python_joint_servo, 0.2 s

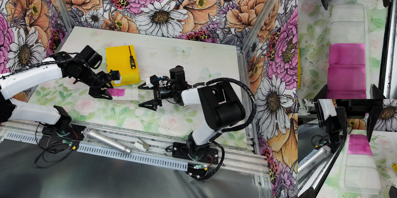R joints 29 84 28 23 -72 -32, 169 -29 135, -24 96 -18, 97 24 1, 94. L joints -36 60 48 -52 23 38, 156 108 144, 9 -56 -82, -98 -18 1, 55. Camera -314 -138 852, 55 8 -83, 18 -98 2
right.servo_j([0.503, 1.466, 0.481, 0.397, -1.257, -0.560])
right.gripper.move(0.094)
left.servo_j([-0.624, 1.056, 0.846, -0.905, 0.403, 0.671])
left.gripper.move(0.055)

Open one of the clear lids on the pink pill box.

right.servo_j([0.530, 1.497, 0.475, 0.487, -1.221, -0.481])
right.gripper.move(0.095)
left.gripper.move(0.013)
